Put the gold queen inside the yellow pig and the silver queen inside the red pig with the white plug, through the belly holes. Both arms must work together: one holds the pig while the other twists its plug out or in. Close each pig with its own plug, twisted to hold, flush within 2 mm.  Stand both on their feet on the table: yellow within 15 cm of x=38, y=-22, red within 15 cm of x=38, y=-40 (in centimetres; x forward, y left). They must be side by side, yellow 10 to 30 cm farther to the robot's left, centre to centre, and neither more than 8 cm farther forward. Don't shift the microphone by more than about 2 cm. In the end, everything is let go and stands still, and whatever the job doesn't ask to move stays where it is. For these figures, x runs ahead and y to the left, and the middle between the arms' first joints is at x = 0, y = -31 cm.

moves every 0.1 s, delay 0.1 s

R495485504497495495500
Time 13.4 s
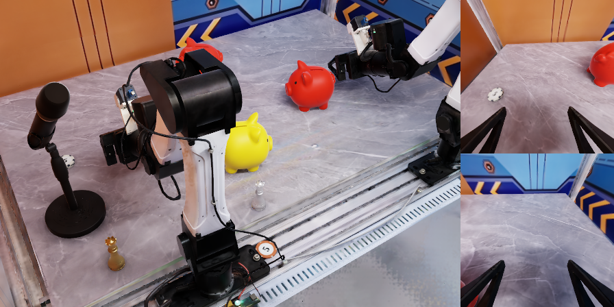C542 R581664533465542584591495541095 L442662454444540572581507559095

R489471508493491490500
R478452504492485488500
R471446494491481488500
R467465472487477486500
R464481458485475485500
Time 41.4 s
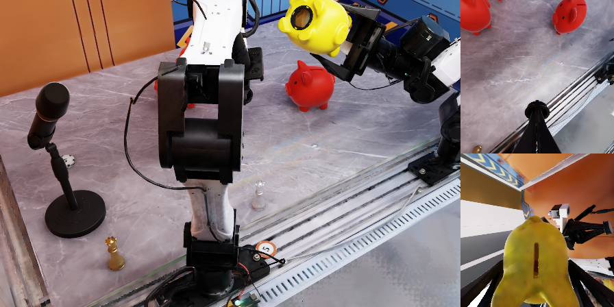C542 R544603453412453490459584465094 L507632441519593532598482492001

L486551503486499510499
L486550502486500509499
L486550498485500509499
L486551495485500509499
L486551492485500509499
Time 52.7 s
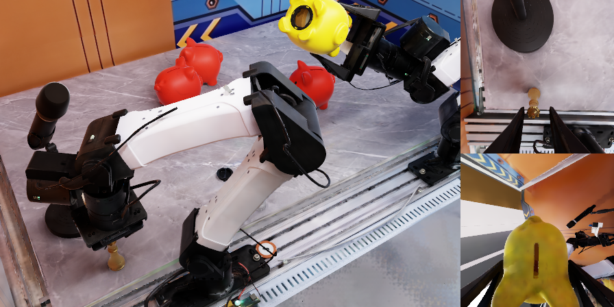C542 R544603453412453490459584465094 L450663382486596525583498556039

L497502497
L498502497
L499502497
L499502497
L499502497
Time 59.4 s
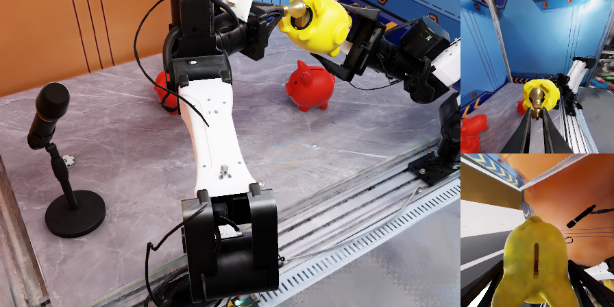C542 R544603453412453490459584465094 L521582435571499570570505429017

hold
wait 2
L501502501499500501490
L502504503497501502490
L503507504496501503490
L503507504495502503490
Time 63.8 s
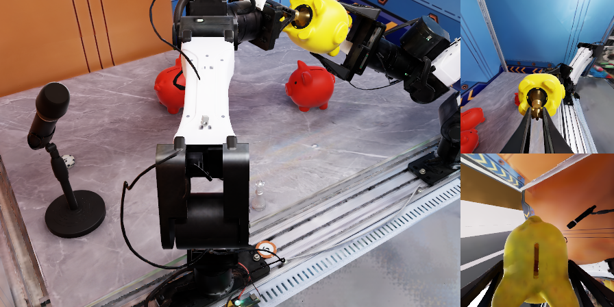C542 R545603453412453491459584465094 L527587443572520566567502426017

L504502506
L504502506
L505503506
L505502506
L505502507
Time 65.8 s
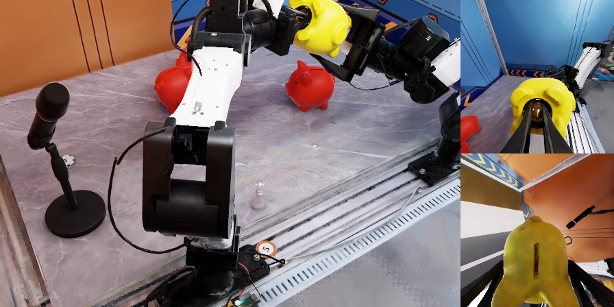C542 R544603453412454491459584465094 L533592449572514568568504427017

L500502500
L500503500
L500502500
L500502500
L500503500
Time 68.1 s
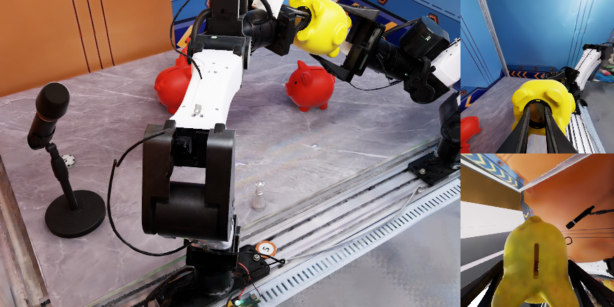C542 R544604453412454491460584465094 L533591449572512568568504427023

R500498501 L490502491
R501498501 L482503479496500500486
R500498501 L476501470495499499487
R498501501 L481497470497500499493
R496505502 L487504469493499500500
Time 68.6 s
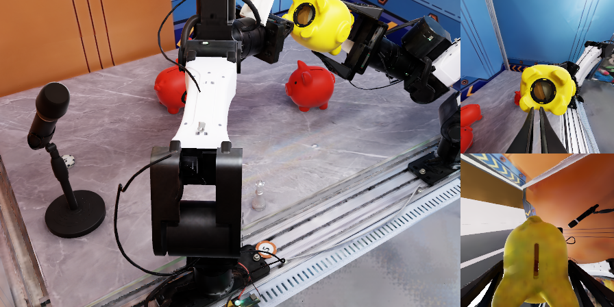C542 R546601452414451489457583466094 L525594442569517570572497430010

R495506503499501496490 L491517470487497501500
R495506503499501496490 L494515479490497502500
R496506502499501497490 L491520484490495504500
R497504501 L487527491490492506500
R498502502 L486526494491492506500
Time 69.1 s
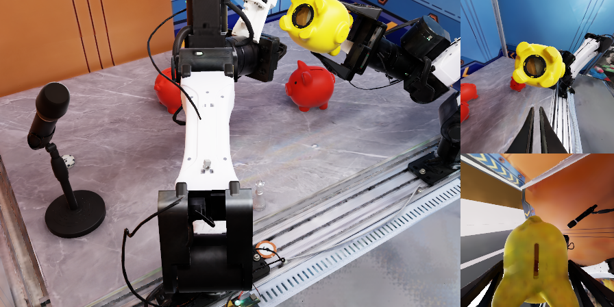C542 R545602453413452490458584465094 L523603434566531568574486435009

R499502502 L485530496491491508500
R499501501 L483531499491490509500
L484529501493491509500
L483530503492491510500
L482531504492492511500
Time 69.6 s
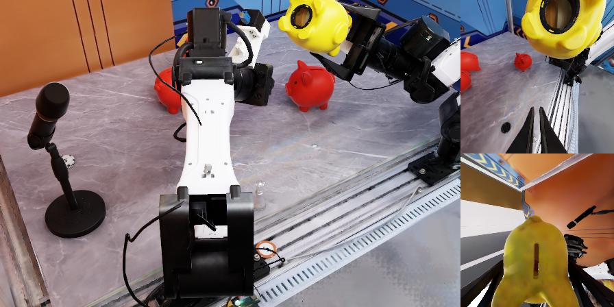C542 R544603453412453491459584465094 L518618432555550567582481447009

L484525505493493511500
L483528506492493511500
L482532507490493512500
L485525507492495510500
L485526507490495511500
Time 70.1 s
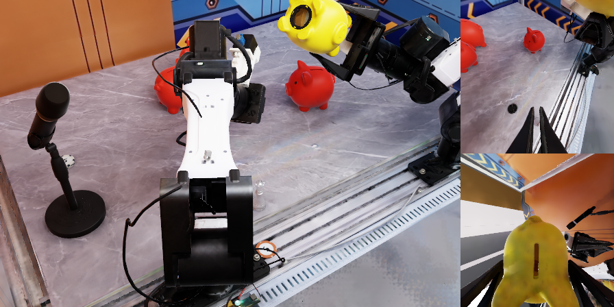C542 R544603453412453491459584465094 L512633431542568560589482459009

L484527508489494511500
L482530508486493512500
L481531508484493512500
L482528508484492512500
L482524509484492512500
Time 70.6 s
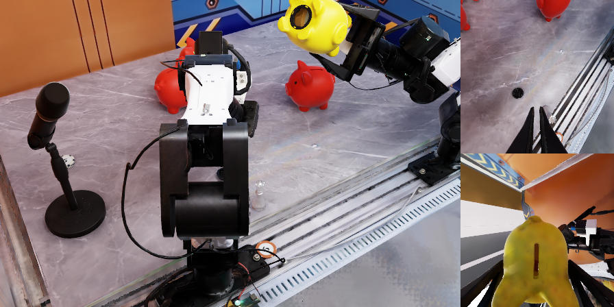C542 R544603453412453491459584465094 L506650431527588540594484470009

L483517513485491512500
L483514516485491511500
L485514516485490511500
L486516515484490511500
L488517515485490511500
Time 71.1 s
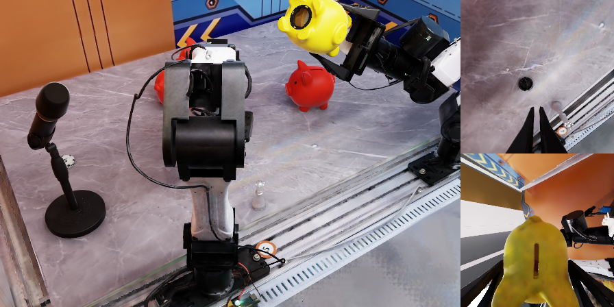C542 R544603453412453491459584465094 L502661433512598515598490482009

L489517515486490510500
L491513514490491509500
L493510512495494506500
L495507510499496504500
L497507509501497503500
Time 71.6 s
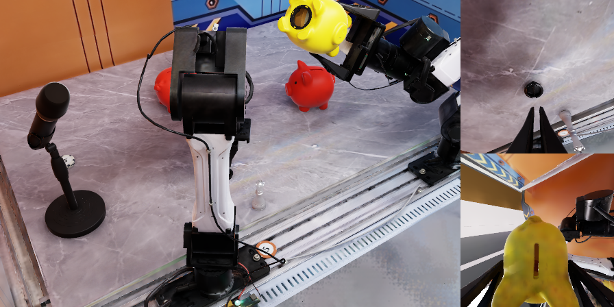C542 R544603453412453491459584465094 L499669435503600498600497492009

L498507510502498502500
L498508510503498502500
L498509510502499502500
L498510509
L499510510
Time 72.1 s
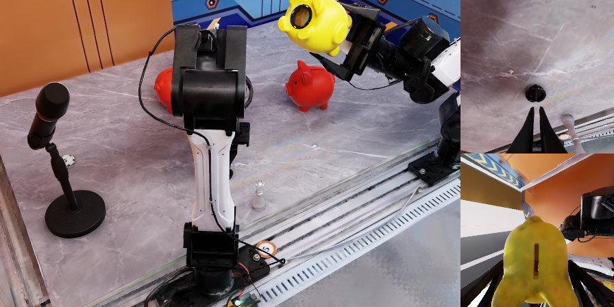C542 R544603453412453491459584465094 L498672436501600496600499493009

L499507509
L499504509503499501500
L499502509503499501500
L499501508
L499501507
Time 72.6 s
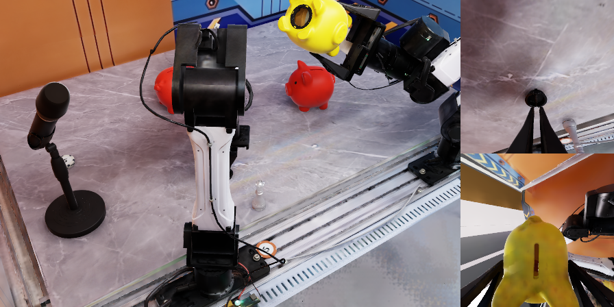C542 R544603453412453491459584465094 L498674436501600497600499493009

L499501507
L499501506
L500500505
L500499504
L500499502
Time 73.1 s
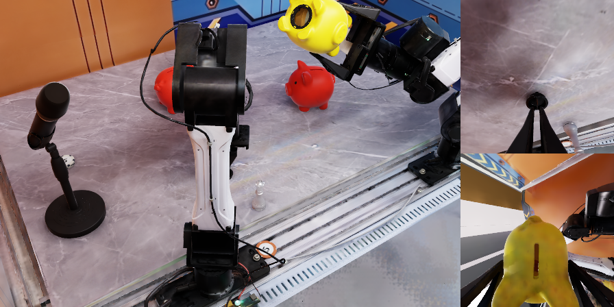C542 R544603453412453491459584465094 L498674437500600498600500494009

L500499502
L500499502
hold
hold
hold
L500498501
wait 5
L501501499
L501502499
L501502499
L501503499
L501503499
L501504499
L501504499
L501505498
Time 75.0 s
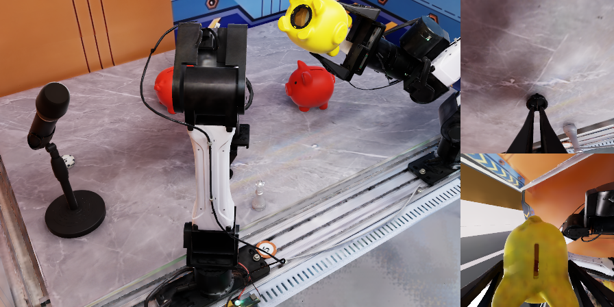C542 R544603453412453491459584465094 L498674438500600499600500494009

L501505498
L501506497
L501506497
L501507496
L501507496
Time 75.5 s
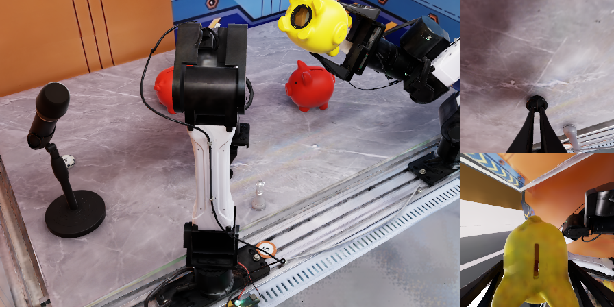C542 R544603453412453491459584465094 L498674439500600500600500494009

L501507495
L500508495
L500508494
L500508494
L500508494
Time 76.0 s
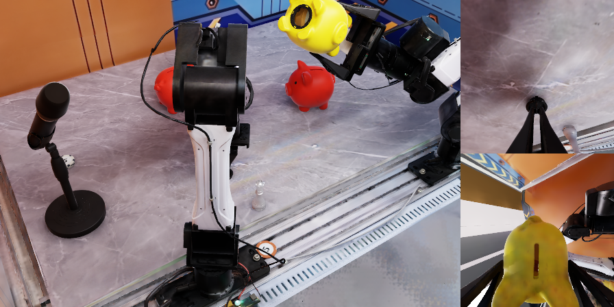C542 R544603453412453491459584465094 L498674439500600500600500494009

L500510494
L500511494
L500511495
L501509497
L501507497
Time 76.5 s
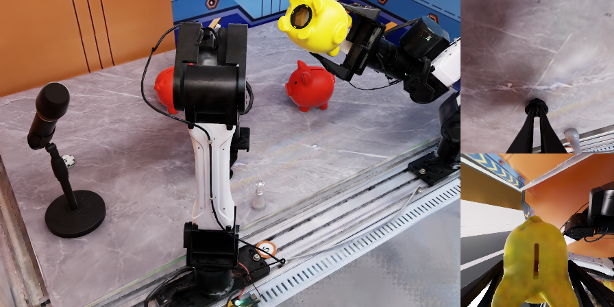C542 R544603453412453491459584465094 L498677438500600499600500494009

L500505497
L500504497
L500504497
L500504496
L500503496
